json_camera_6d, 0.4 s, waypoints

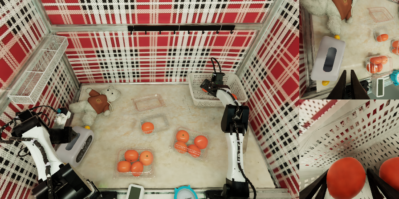R 416 -85 1162, 7 -12 99, 83 55 0, 83. L -348 164 746, 27 20 94, 96 -13 -25, 12. Camera 890, 0 -64 -77
{"right": {"position": [0.416, -0.085, 1.162], "rotation": [0.547, -0.826, -0.136, 0.834, 0.551, 0.005], "gripper": 0.083}, "left": {"position": [-0.348, 0.164, 0.746], "rotation": [-0.072, -0.971, 0.228, 0.960, -0.129, -0.247], "gripper": 0.012}}

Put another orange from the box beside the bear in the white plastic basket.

{"right": {"position": [0.410, -0.095, 1.125], "rotation": [0.538, -0.834, -0.123, 0.841, 0.540, 0.013], "gripper": 0.084}, "left": {"position": [-0.348, 0.164, 0.746], "rotation": [-0.072, -0.971, 0.229, 0.960, -0.130, -0.248], "gripper": 0.012}}
